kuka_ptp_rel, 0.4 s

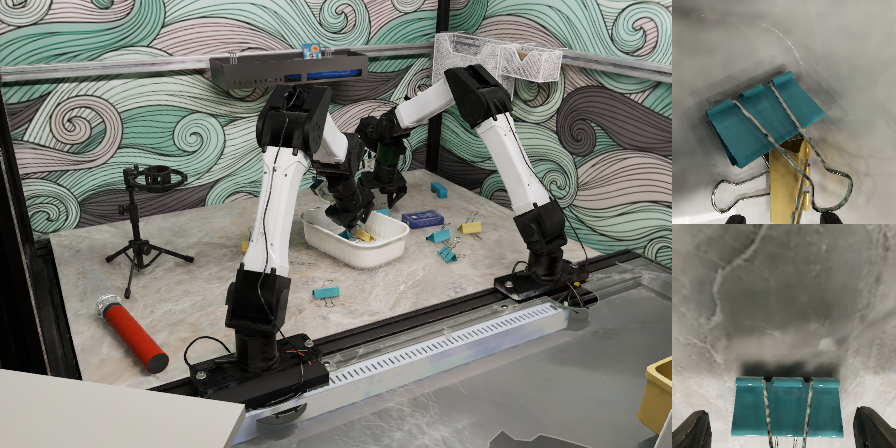R joints 13 127 94 -41 6 21, 475 -211 33, 29 -4 -96, -15 -99 -1, 61. L joints -46 123 83 -16 3 -63, 356 -80 49, 34 -45 -82, 17 -83 53, 35. Camera -756 567 603, 81 -43 -39, -47 -88 0

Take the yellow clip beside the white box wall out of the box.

R: PTP_REL {A1 0.08, A2 -1.61, A3 2.05, A4 -3.55, A5 0.26, A6 -0.03}
R: GRIP(62.0)
L: PTP_REL {A1 0.10, A2 0.44, A3 0.23, A4 0.08, A5 0.22, A6 0.00}
L: GRIP(36.1)
